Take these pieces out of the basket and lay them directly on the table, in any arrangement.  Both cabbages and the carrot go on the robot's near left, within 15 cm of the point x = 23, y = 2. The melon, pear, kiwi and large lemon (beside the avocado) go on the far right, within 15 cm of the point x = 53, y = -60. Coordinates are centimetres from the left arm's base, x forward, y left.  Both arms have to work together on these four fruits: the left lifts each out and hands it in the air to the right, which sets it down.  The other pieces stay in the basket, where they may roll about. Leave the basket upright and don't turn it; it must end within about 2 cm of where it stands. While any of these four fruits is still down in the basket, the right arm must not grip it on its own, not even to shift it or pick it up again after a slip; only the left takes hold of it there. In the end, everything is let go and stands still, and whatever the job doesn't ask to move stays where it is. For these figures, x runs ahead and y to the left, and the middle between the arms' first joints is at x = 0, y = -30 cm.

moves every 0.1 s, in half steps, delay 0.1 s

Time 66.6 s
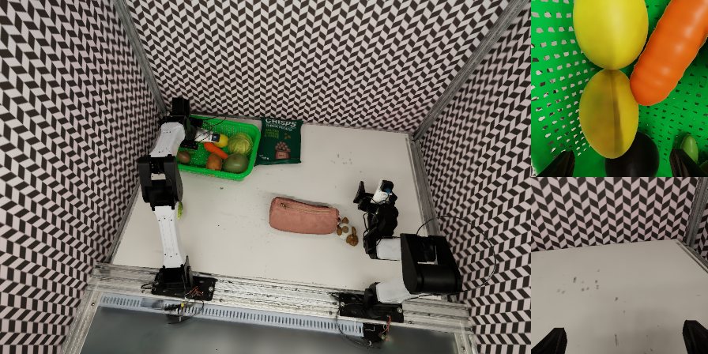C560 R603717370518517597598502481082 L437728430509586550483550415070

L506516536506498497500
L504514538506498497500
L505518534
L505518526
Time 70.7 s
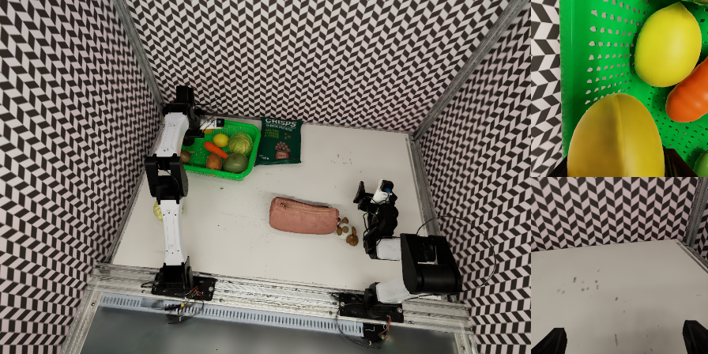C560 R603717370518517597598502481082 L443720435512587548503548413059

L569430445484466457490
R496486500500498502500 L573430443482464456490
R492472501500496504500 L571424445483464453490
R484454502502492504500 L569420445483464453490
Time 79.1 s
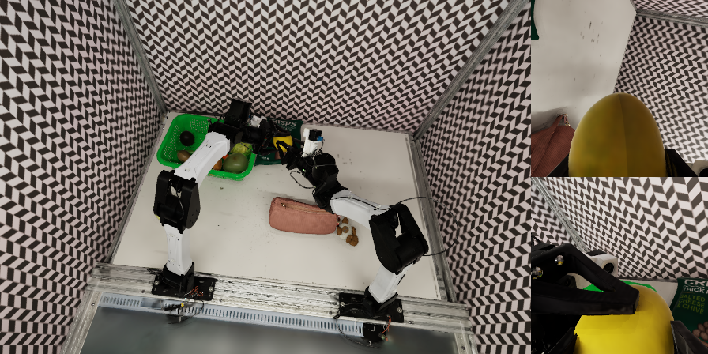C560 R521686394443501582574544550060 L522687393589543513539411525059

hold
hold
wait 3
L502498498500502498522
L502498498500502498522
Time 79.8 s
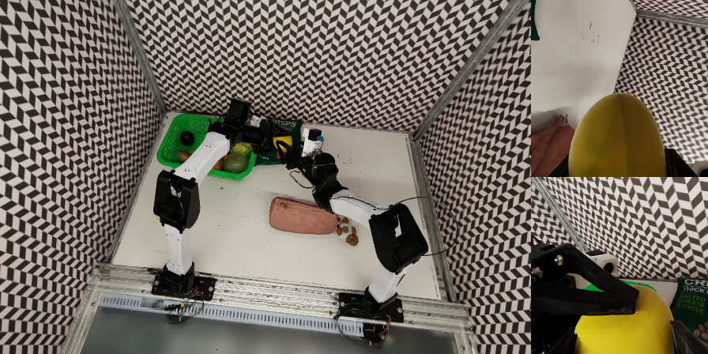C560 R521686394443501582574544550060 L522687394589543514539411525059

L502498498500502498519
hold
L496502504
L497502506
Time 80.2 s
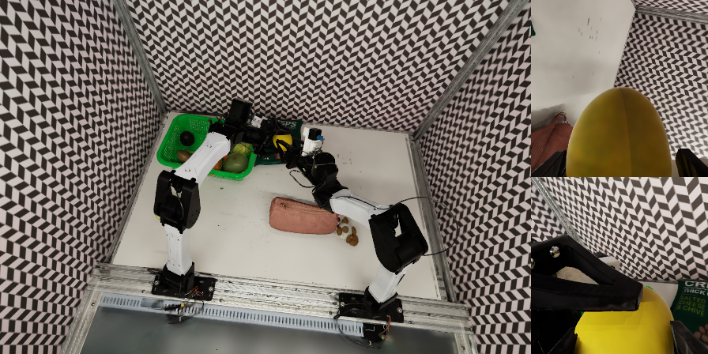C560 R521685394444501583574544550060 L523687393590542512538411525079

R520512504499500494490 L472490501
R541522512499498490490 L447478497
R562532518496498482490 L421478494503500506500
R578542520494498477490 L403476492505500512500
R570546513492496477490 L410478487505504514500
R565548506491492475490 L419492490508508519500
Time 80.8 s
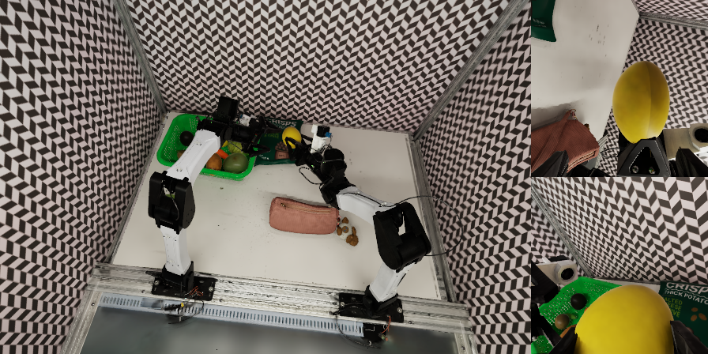C560 R531688399446504584578540548060 L512686394589544513540412526079

R565546504493490475490 L425506491510512523500
R571548505493490473490 L423524494509512527500
R552536499494492479490 L443534496502510524500
R550538499494492479490 L442552502499508528500
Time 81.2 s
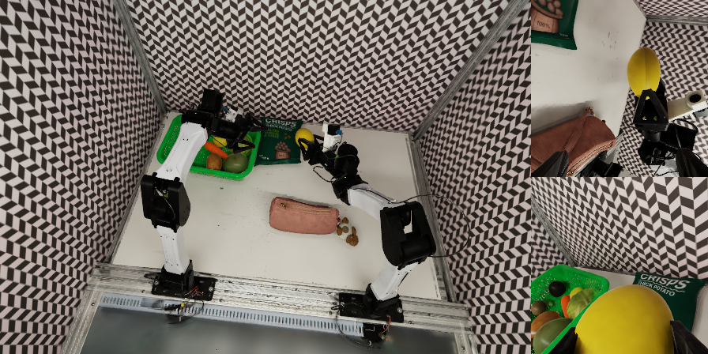C560 R543693403447513584582533547059 L500683393585550514548414517079

R555538503494490477490 L438562504499508530500
R565540508493490475490 L425566509501508534500
R553532507494492480490 L438552506501506528500
R553530511494492480490 L436550506501506530500
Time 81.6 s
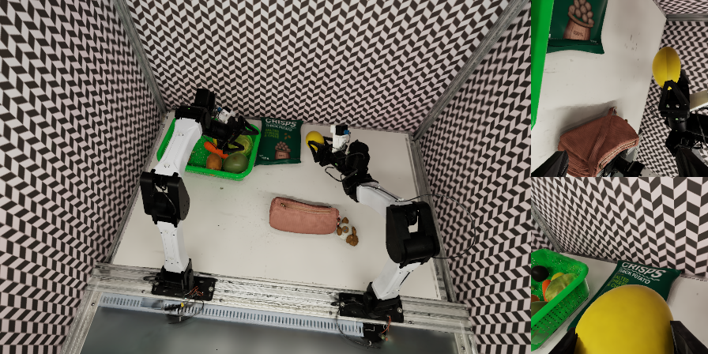C560 R553698404447520583584526547059 L492689395579559513558420513079

R554536513494490479490 L434552505501508532500
R564540516493490475490 L423558510504508536500
R553534511494492480490 L436552506501506528500
R555536509494492480490 L434554505499506530500
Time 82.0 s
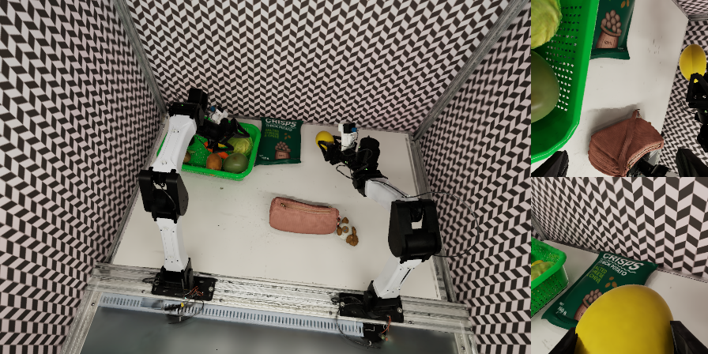C560 R562702408449527582586518548059 L483694396572568513568427508079

R555538509494490479490 L432554505501508532500
R564540514494490477490 L421558510502508536500
R551534507492492483490 L434550507499506528500
R555536507492492481490 L432552507499506528500
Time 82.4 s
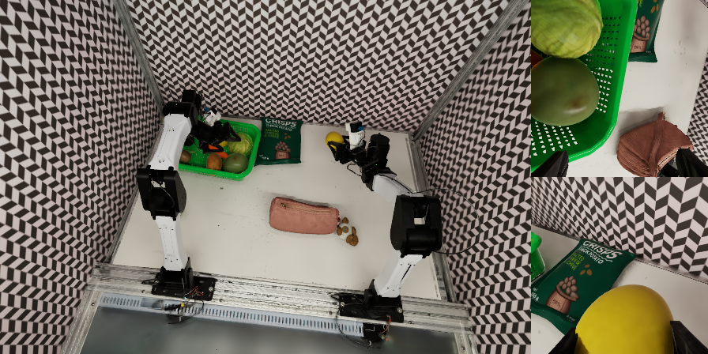C560 R572706411451533581587511548059 L474699398563576514577436503079

R555538509492490481490 L430554505499508532500
R566540514492490477490 L420562508500508536500
R551536507492490483490 L434552505497506528500
R555540505490492483490 L434556505495506529500
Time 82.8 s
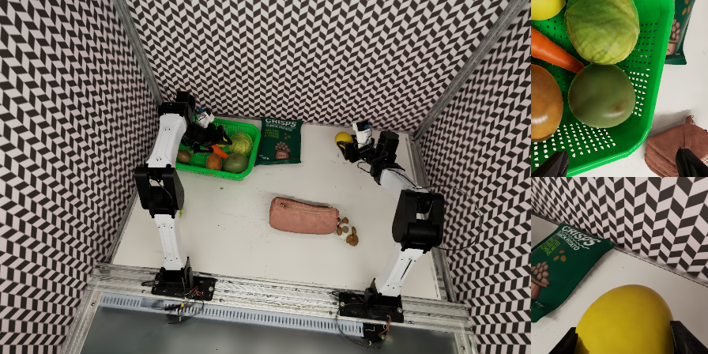C560 R583710415455540580587503548059 L465705399554583515584446499079

R555542505490490483490 L434560503493508529500
R565546512492490479490 L426568503491508533500
R547538503492490485490 L440556502491506527500
R552546501490492485490 L450552499488504523500
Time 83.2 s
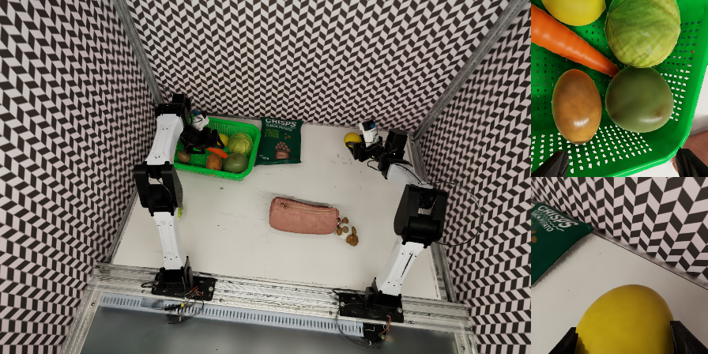C560 R593715418458546578587495549059 L457712401545588514590456496079

R553548503490492483490 L458548498488504519500
R563554510492492481490 L458554498486504519500
R546546501493492487490 L463546496485502516500
R546554497491494487490 L471534493487502513500
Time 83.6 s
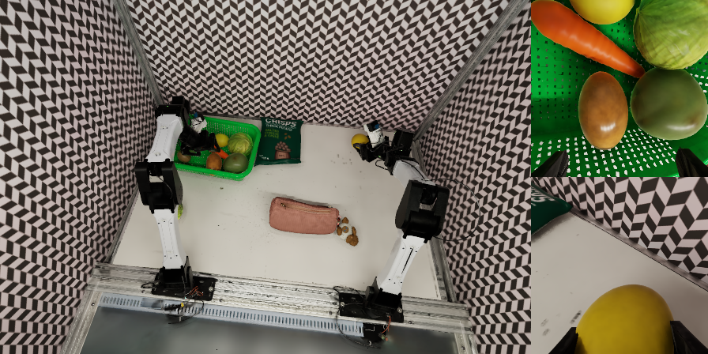C560 R602721421462551577585488550059 L453717402538592511592462494079

R540554498491492489490 L479520492489500509500
R541552504493494489490 L483512492493500507500
R536552500493494491490 L485514491491500507500
R528538495493496493490 L485516491490500505500
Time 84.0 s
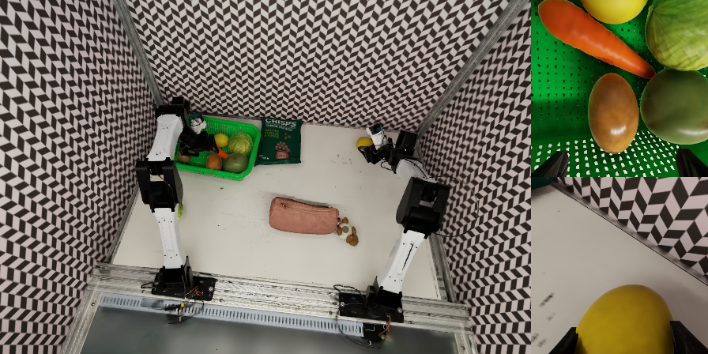C560 R608728423464555575584483552059 L451719402536593510593465494079

R520534494493496495490 L487514491490500505500
R514528495496496496490 L491512493492500503500
R514530495 L495506494
R514534495
